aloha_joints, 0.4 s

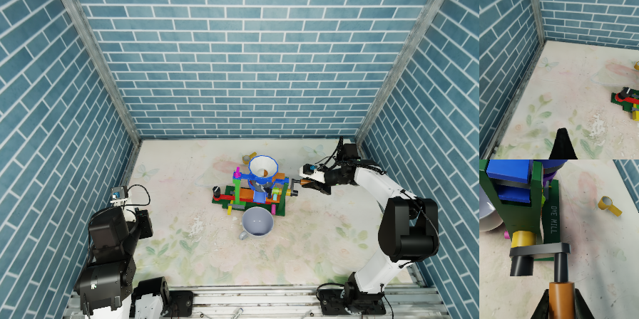R joints -1 99 72 -42 -43 -80, 379 -199 147, 27 68 -69, 96 -15 23, 22. L joints 11 29 55 -57 -1 -1, 187 343 296, 84 18 -51, 21 -98 0, 0. Camera -126 62 903, 64 -1 -77, -1 -100 1
[0.185, 0.500, 0.952, -0.990, -0.022, -0.013, 0.00, -0.021, 1.728, 1.250, -0.728, -0.742, -1.391, 0.23]

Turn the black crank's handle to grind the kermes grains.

[0.185, 0.500, 0.952, -0.990, -0.022, -0.013, 0.00, -0.031, 1.852, 1.282, -0.741, -0.754, -1.410, 0.21]
